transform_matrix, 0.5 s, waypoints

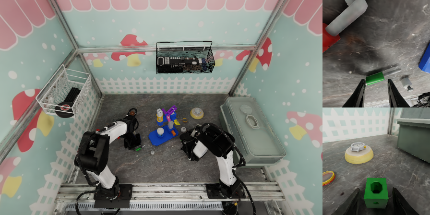R 365 -214 24, 84 -51 -20, -52 -86 1, 51. L 244 196 28, -11 -26 -96, 30 -93 22, 33. Camera -115 47 883, 63 -1 -78, -1 -100 0
right matrix: 0.178 -0.518 0.836 0.365 -0.095 -0.855 -0.510 -0.214 0.979 0.011 -0.202 0.024; gripper: 0.051
left matrix: 0.947 0.301 -0.114 0.244 0.264 -0.929 -0.261 0.196 -0.184 0.217 -0.959 0.028; gripper: 0.033

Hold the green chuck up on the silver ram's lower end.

right matrix: 0.172 -0.518 0.838 0.365 -0.096 -0.855 -0.509 -0.214 0.980 0.007 -0.197 0.026; gripper: 0.052
left matrix: 0.348 0.935 -0.071 0.253 0.893 -0.354 -0.278 0.196 -0.285 0.033 -0.958 0.040; gripper: 0.034
